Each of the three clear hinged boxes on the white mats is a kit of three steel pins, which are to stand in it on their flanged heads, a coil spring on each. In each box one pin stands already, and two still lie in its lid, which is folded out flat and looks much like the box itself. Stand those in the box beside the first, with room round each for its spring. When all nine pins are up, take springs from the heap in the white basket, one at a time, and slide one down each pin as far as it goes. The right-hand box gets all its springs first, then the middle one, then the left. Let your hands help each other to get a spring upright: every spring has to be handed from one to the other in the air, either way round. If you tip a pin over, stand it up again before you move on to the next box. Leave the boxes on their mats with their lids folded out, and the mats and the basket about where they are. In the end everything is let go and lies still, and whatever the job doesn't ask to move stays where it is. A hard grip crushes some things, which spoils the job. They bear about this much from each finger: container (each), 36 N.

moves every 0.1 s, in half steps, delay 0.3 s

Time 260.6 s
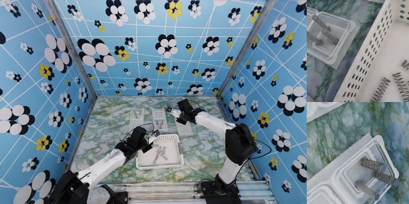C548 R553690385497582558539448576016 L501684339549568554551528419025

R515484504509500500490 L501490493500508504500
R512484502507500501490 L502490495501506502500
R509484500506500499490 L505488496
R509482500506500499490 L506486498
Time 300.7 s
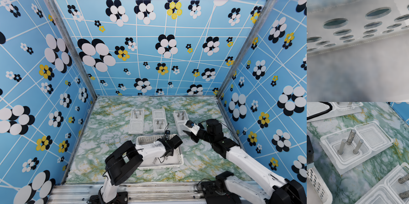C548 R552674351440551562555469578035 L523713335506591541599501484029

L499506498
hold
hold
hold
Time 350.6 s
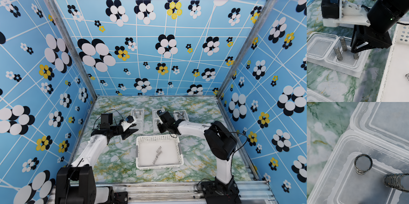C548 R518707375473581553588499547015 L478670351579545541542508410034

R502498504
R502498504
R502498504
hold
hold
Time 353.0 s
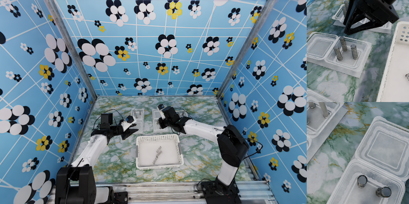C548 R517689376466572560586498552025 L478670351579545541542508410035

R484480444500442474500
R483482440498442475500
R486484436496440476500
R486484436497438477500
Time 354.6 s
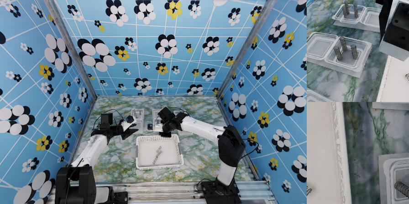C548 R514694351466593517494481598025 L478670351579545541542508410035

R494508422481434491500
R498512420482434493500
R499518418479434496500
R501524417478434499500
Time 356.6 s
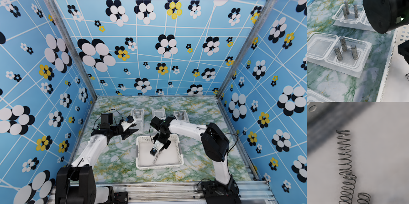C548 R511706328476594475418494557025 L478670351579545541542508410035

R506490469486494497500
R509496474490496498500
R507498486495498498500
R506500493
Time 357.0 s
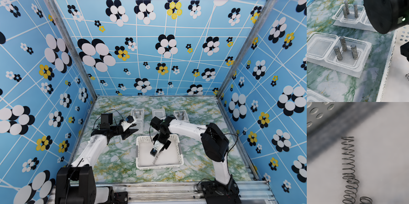C548 R511705325477593471417496555025 L478670351579545541542508410035

R506500498
R502500499
R503502501
hold
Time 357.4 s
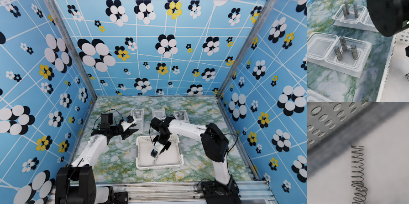C548 R511705323477592468416498554025 L478670351579545541542508410035

R494510492
R488520483
R482532479
R480538485
R480538494
R482536499503506501500
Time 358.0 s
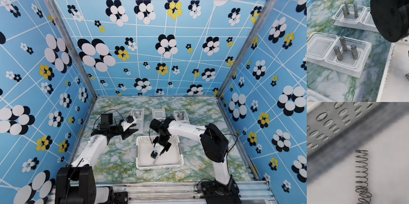C548 R511706321479592467415499553025 L478670351579545541542508410035

R484534503
R488530503
R490530502
R493526503
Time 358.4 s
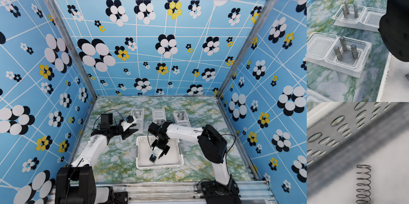C548 R509710318479592467415499552025 L478670351579545541542508410035

R491526504
R491524504
R493522503
R494520502
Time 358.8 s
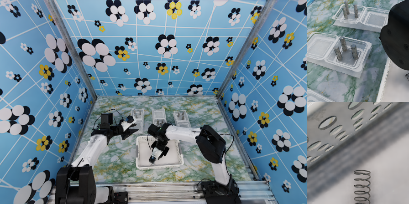C548 R509713318478592468415499553025 L478670351579545541542508410035

R494516502
R495514504
R497514503
R497514503
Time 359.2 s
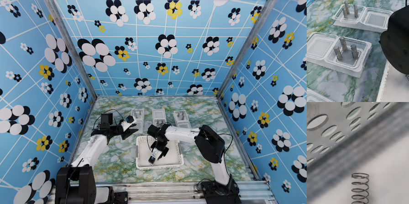C548 R508715318478592468415498553025 L478670351579545541542508410035

R499512503
R499506503
hold
hold
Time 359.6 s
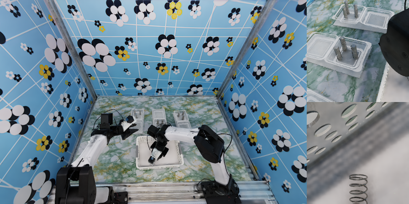C548 R508716318478592468416498554025 L478670351579545541542508410035

hold
hold
R500500500500500500475
R500500500500500500475
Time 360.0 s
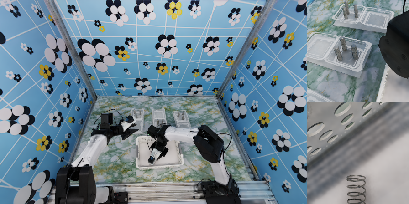C548 R508716318478592468416498554025 L478670351579545541542508410035

R500500500500500500485
R501500502500500500485
R501500502500500500486
R499492503
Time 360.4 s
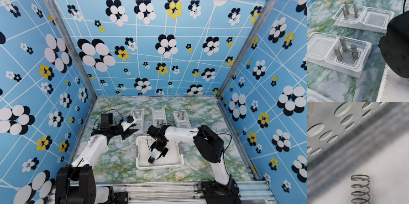C548 R508716318478592468416498554015 L478670351579545541542508410035

R497484503503500503490
R493464505506500508490
R489442509511500515490
R485412511516500521490
R481388512519500529490
R483396512518500527490
R486400513516500528490
R490406511514502527490
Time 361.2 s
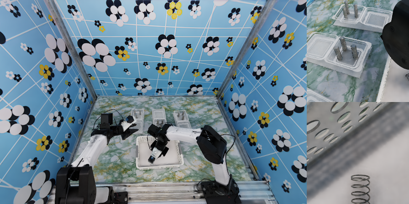C548 R507711319473592471416493554015 L478670351579545541542508410035

R490414513513502525490
R489418524506508534490
R489426535500514539490
R488440549490520548490
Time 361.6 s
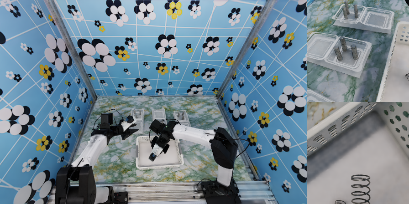C548 R505696320462590479418477553015 L478670351579545541542508410035

R485444557485522552490
R478446555483522555490
R474440555482522560490
R471434554483520562490
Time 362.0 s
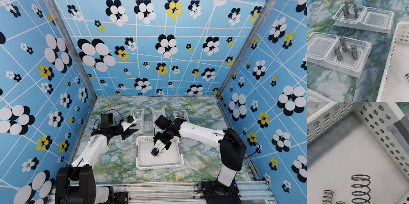C548 R505692325449584481426469560015 L478670351579545541542508410035

R472430556484520564490
R471426558485520565490
R473426559485522565490
R473426559486522563490
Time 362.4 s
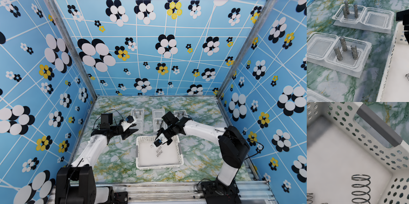C548 R505691335428567481445463575015 L478670351579545541542508410035

R474424561486520563490
R476426565486520563490
R480432565486520563490
R485436565487522560490 L512498503
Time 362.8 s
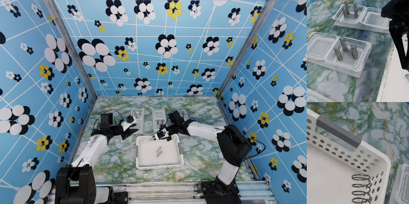C548 R503687343412546487467461586015 L478670351579545541542508410035

R487430565489522559490 L524498509
R488424558493518555490 L536496513
R495424548499514548490 L542496517
R498428536502512540490 L538496518
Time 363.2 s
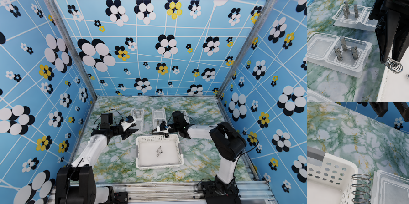C548 R501686350404526494485467593015 L478670351579545541542509410035

R502436530505510533490 L529498522497498499500
R504448524505510526490 L523498523
R506458524505510522490 L520494522
R506462524506510519490 L522492521
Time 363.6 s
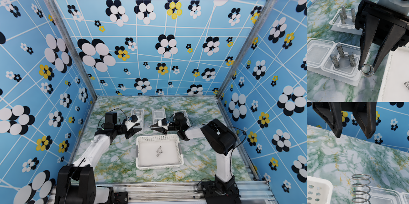C548 R499681356400508500498472596015 L484669352580545540541509409035

R507466525505510517490 L522490521
R507468525505510517490 L522492521
R508470525506510515490 L517492519
R507468521508510514490 L512492517
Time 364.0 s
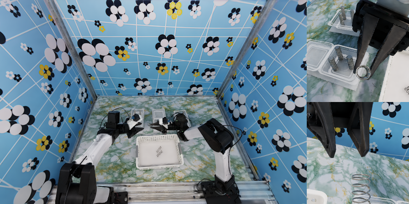C548 R499679357400501501501474597015 L486669353580545540541507409035

R506466519511508510490 L509494516
R506470519511508510490 L506494515
R505472517510508509490 L507496512
R505476515509506507490 L507496512
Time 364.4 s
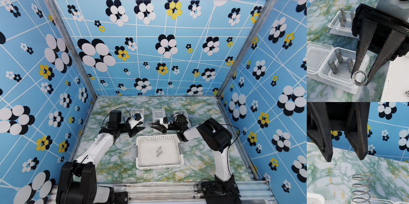C548 R499678358400498503503476597015 L488669354580545540542507409035

R503482512507504506490 L507496510
R501486506 L503496507
R500492504
hold
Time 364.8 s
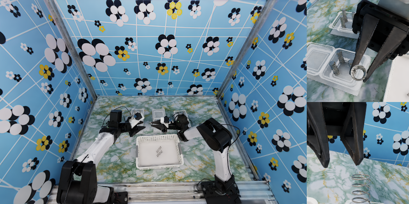C548 R500676360400495506507473596015 L489669355579545540542508409035

hold
hold
hold
hold
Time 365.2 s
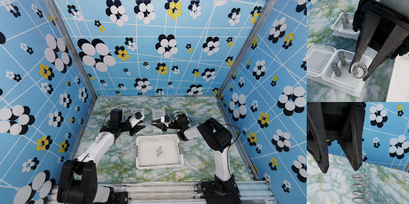C548 R500675361400493506508472596015 L489668356579545541542508410035

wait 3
L508500503
L518500505
L528500510501500502500
L530498513
L527498517503496503500
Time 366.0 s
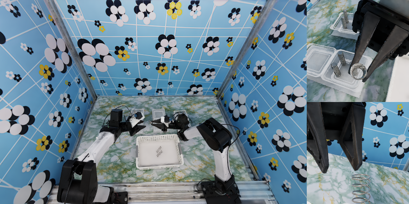C548 R500675361400493506508472596015 L490668356579545541542508409035

L515498515
L510498513
L510496513
L512494512
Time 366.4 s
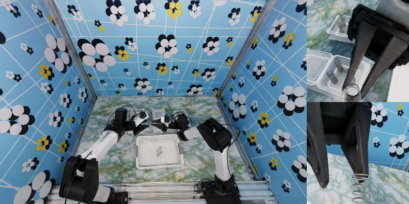C548 R500675361400493506508472596015 L495669357579546540541509409035

L511494510
L508494509
L510494509
L508494508
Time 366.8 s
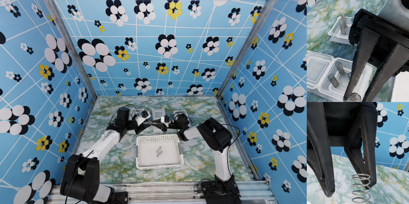C548 R500675361400493506508472596015 L497668359579546541541509409035

L507496506
L502498506
L500500504
L500500504
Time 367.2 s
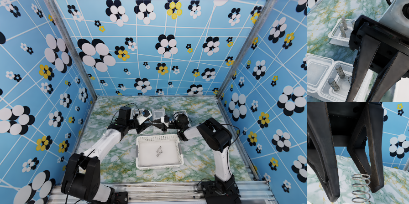C548 R500675361400494506508472596015 L499667359579546541542509410035

L499498503
L499498503
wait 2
L498498501500500500466
L498500501500500500466
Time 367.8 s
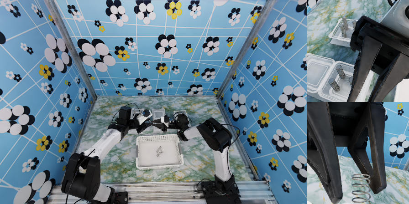C548 R500675361400494506508472596015 L499667360578546542542509410035

L500500500499500498486
L499500498499500498486
L499500498500500500486
hold
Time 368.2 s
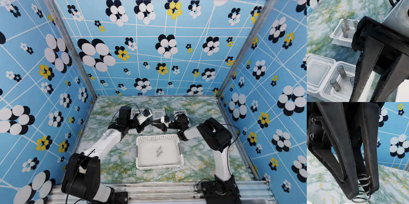C548 R500675361400494506507472596015 L499667360578546542543510410015

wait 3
R500500500500500500514
R500500500500500500507
R502500499500500500518
R502500499500500500511
R511500500500500500507
R519502498
R537504495501498497500
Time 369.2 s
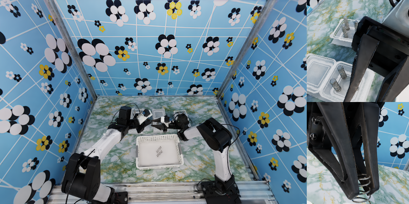C548 R500675361400494506507472596031 L499667360578546542543510410015

R549506487
R549504472503492488500 L499504507500498504490
R542492460510488483500 L496508515500496511490
R526484445516482471500 L490516537501490523490
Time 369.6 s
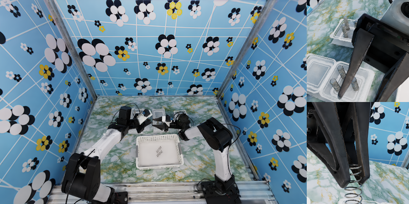C548 R504678363400496508509475596035 L499667360578546542543510410015

R519492437516480462500 L487524556502484536490
R516514432512478453500 L483538571502480545490
R517534429508478448500 L475550574499478553490
R517540429507478445492 L469556574499476557490
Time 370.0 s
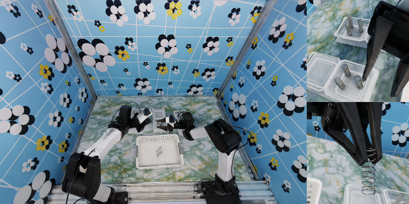C548 R509675359400506505503469595035 L498667364574550546545514412015

R518538427507476445492 L465556574499474559490
R521532423508476444495 L463556571499474559490
R526530423508478444500 L461554571498474560490
R528528423508478444500 L459554572498472562490
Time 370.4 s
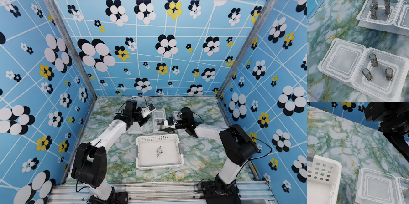C548 R511678352405530498487467593027 L497671376555564554549527417015

R530524424507478447500 L457552571498472562490
R527514441506482463500 L463544545498480546490
R526508445506484465500 L462540538497482543490
R524504450508486468500 L462536534497484538490
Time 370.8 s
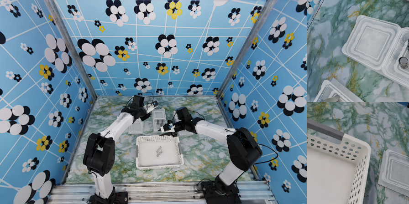C548 R513682344417554491470469590027 L495676388531574560549542424015

R518496451509484470500 L470530541499484538490
R514488461506488480500 L475530524497488528490
R514488468505488482500 L474530516495492524490
R514488468506490484500 L474528511495494519490
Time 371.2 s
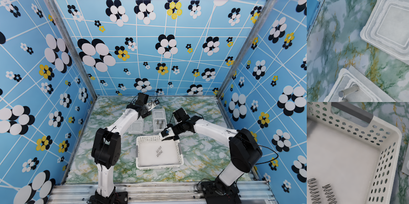C548 R515686338428569488460474588027 L491679395514577563548550428015

R512486467506488484500 L476526515496494517490
R510486467507488486500 L478526514496494515490
R509484470506488489500 L478526514495494513490
R510484472506490489500 L477524512496496511490
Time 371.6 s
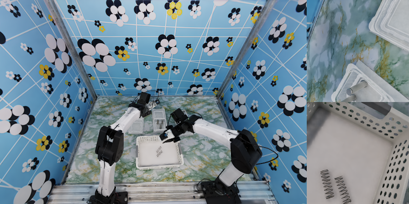C548 R517687335436576487455477586027 L490681397507577563546554429015

R510484472504490489500 L476524510496496511490
R506482473505490491500 L475524508497498508490
R504480479503492497500 L477522508497496508490
R503480481502492499500 L479522507497496508490
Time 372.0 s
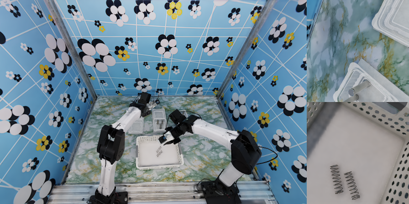C548 R518688333442580487451479585027 L489682398504578563545555429015

R504480483503494501500 L483522505496498506490
R502478484503492503500 L485522506496498506490
R500478485502492504500 L485522506496498506490
R499480487502494504500 L487520506496498506490
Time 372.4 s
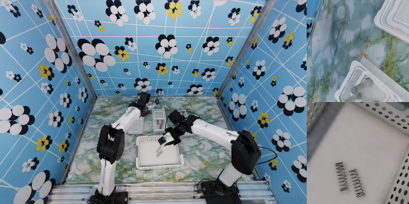C548 R519688332446583487450481584027 L488682399503578563545555429015

R499486492 L491510504
R498492494 L496498502
R498498494 L498492501
R498498496 L500494500
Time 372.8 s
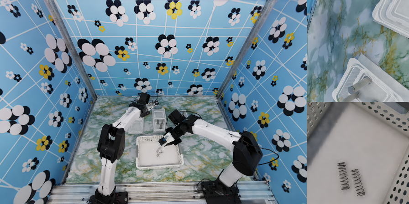C548 R519686331446583487448479583027 L487686399501579561544555428015

R497498497
hold
hold
hold
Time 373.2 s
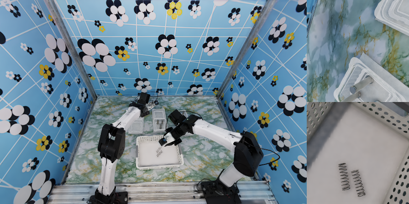C548 R519686330446583486447479582027 L486685400501579562543555429015

hold
hold
R501508502500498496500
R501514502502498490500
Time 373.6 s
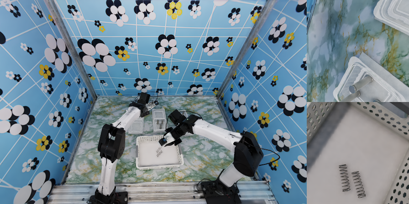C548 R519685330445582486447479582027 L486686399500579561543555429015

R503534501504494479500 L501504506
R506556504507492466500 L500510511502500499490
R511578506507490456500 L498522520504502498490
R518584507507490451500 L497536528
R523574508507492456500 L496538530
R524562509507494462500 L498534525504502498490
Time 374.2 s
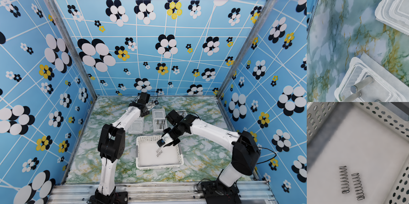C548 R516688329452587485442481579027 L486685400501579562543555429015

R523552508507496466500 L503520523506502498490
R521548508506496469500 L506512519507504497490
R520546506505496472500 L507514517505504496490
R520544506503496472500 L504520514
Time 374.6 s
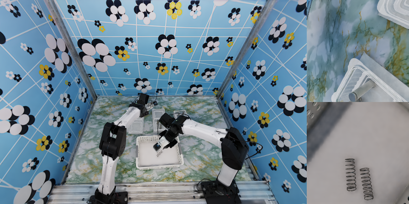C548 R517696329467593486436488576027 L484690403499579562543556429015

R519538505503498477500 L504522509
R519538505503498477500 L503520507
R519538503503496477500 L505516507
R519538505501498478500 L505514507
